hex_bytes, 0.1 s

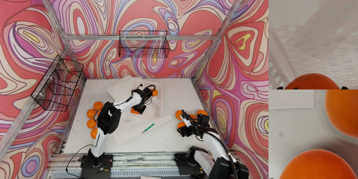R 362 849 327, -26 85 46, 91 5 42, 86. L 16 805 456, -14 97 19, 83 22 -51, 60. Camera 881, 0 77 63, 100 0 0

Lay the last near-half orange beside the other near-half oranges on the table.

84C7F37138007B07EF1117FF7E97107F485E7DB6DE
